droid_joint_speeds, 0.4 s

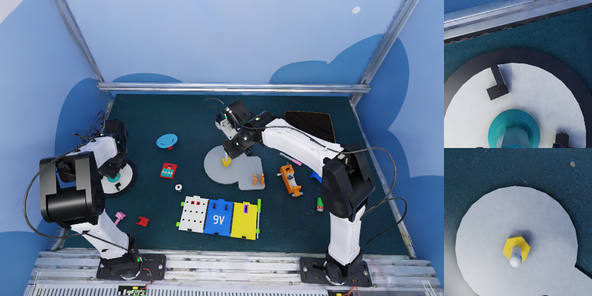R joints 42 113 94 -45 0 0, 366 6 130, 32 28 -90, 65 -76 0, 23. L joints 11 98 57 -34 -27 -61, 315 448 61, 13 50 -86, 97 -24 1, 41. Camera -123 27 847, 57 2 -82, 2 -100 0

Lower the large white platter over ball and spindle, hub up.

[0.00, 0.00, 0.00, 0.00, 0.00, 0.00, 0.74, 0.00, 0.02, 0.02, -0.03, -0.01, -0.03, 0.55]
